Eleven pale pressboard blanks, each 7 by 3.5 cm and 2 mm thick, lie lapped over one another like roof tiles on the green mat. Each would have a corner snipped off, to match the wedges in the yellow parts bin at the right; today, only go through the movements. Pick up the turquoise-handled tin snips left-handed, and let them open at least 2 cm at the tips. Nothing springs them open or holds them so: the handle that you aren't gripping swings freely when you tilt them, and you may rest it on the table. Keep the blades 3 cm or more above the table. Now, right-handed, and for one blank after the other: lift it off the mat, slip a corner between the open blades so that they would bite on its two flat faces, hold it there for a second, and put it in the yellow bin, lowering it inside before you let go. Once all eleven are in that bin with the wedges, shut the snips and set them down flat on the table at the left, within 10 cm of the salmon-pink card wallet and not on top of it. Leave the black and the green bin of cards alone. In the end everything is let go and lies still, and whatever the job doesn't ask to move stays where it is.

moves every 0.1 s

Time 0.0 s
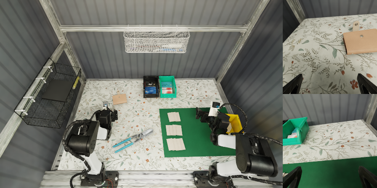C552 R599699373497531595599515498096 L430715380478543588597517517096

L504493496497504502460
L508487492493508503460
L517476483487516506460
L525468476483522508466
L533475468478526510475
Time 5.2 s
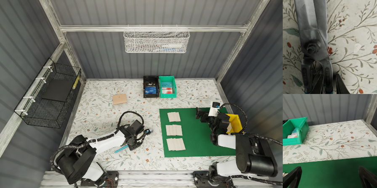C552 R599699373497531595599515498096 L482725327515597520541512410023

L498501499
L498502499
L498501499
L498501499
L498502499
L498501499
L498501499
L498501499499500501477
L498501499499500501477
L499501499499500500488
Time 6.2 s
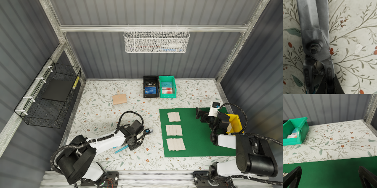C552 R599699373497531595599515498096 L482725328515597520542512410013

L499501499499500500488
L499501499499500500488
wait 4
R496498498495500500460 L502488499498498499490
R493496496489499500460 L504475499496496498490
R484493493479498500475 L511452498490490493490
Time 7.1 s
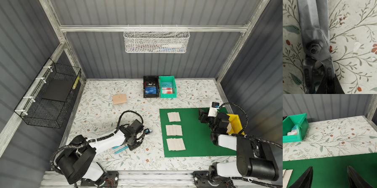C552 R597699372497537593599516497056 L481724326514598515544507411013

R477489491473497500500 L519431501487485488490
R471500484465497500500 L529428508488479482490
R468517474457498500500 L533435509488476479490
R466531465453499499500 L530450503485475479490
R465533460452500499500 L528457499482475479490
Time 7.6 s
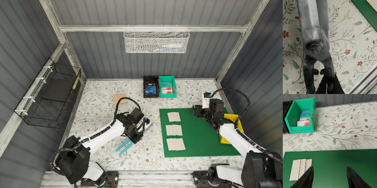C552 R583692372491566575599514500054 L487708325526597500566482427013

R465534458453501499500 L531459500481475479490
R466532457453501498500 L534458504482475477490
R466532458455501498500 L537455506484475476490
R466532458456501498500 L537454507484475475490
R470534460461502498500 L538452507484475475490
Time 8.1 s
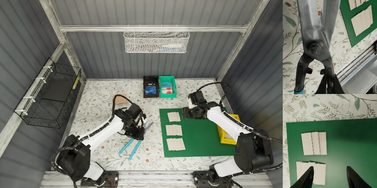C552 R567704363490594533599511498054 L493702322544589486580454462013

R474534462465502498500 L539450509485475474490
R480529468472502498500 L540447511486475474490
R483523474477501499500 L540445512487475473490
R487515481483501500500 L539442512488475472490
R489510485486501501500 L537441510488475472490
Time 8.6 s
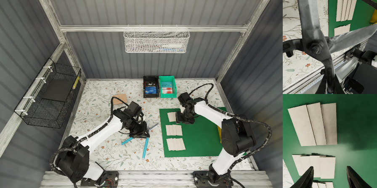C552 R560716356492600505600508495054 L503695322564575485577436504013

R493505488490501501500 L536442508488475472490
R495501490493501500500 L536442507487475472490
R496499490495500500500 L535445508490477469490
R497499491495500500500 L535446509493478466490
R498499492495500500500 L529454513500481462490
